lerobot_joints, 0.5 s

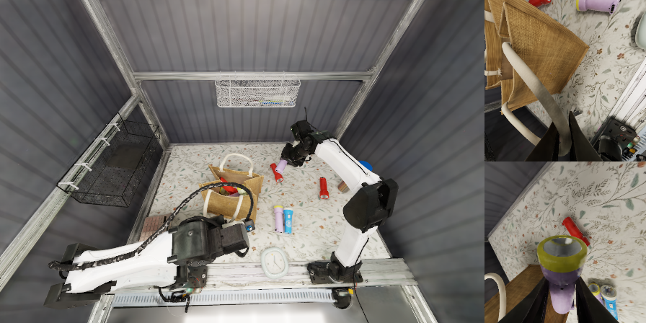R joints 16 110 106 -61 -7 48, 436 -155 198, 36 24 -90, -42 -82 -38, 34. L joints -78 63 63 -76 -32 4, 131 129 214, 56 -9 -82, -81 -25 -53, 10. Camera -51 61 796, 63 -1 -78, -2 -100 0
{"right_j1.pos": 15.9, "right_j2.pos": 110.2, "right_j3.pos": 105.9, "right_j4.pos": -60.7, "right_j5.pos": -6.7, "right_j6.pos": 47.7, "right_grip.pos": 37, "left_j1.pos": -77.9, "left_j2.pos": 62.7, "left_j3.pos": 63.4, "left_j4.pos": -75.9, "left_j5.pos": -32.2, "left_j6.pos": 3.9, "left_grip.pos": 11}

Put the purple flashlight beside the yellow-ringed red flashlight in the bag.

{"right_j1.pos": 23.6, "right_j2.pos": 100.0, "right_j3.pos": 105.5, "right_j4.pos": -57.9, "right_j5.pos": -12.3, "right_j6.pos": 31.7, "right_grip.pos": 0, "left_j1.pos": -77.9, "left_j2.pos": 62.7, "left_j3.pos": 63.4, "left_j4.pos": -75.4, "left_j5.pos": -32.7, "left_j6.pos": 4.1, "left_grip.pos": 0}
